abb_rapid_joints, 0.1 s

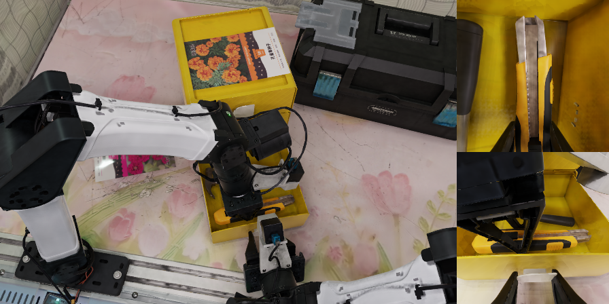R joints 100 92 29 -4 64 65, 102 -35 43, 85 32 -43, 35 -94 0, 38. L joints -57 101 66 -46 12 10, 153 2 43, -12 -24 -96, -91 -36 20, 34. Camera -107 0 744, 47 7 -88, 16 -99 1
T_ROB_R: MoveAbsJ [100.3,92.2,28.7,-4.3,63.7,65.4], vmax, fine, tool0;
T_ROB_R: g_MoveTo 38.0;
T_ROB_L: MoveAbsJ [-57.0,101.4,65.7,-46.3,11.5,10.4], vmax, fine, tool0;
T_ROB_L: g_MoveTo 34.5;

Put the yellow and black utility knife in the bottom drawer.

T_ROB_R: MoveAbsJ [100.1,92.2,28.7,-5.0,63.9,65.2], vmax, fine, tool0;
T_ROB_R: g_MoveTo 26.8;
T_ROB_L: MoveAbsJ [-56.8,103.1,64.6,-44.9,11.7,11.1], vmax, fine, tool0;
T_ROB_L: g_MoveTo 0.0;
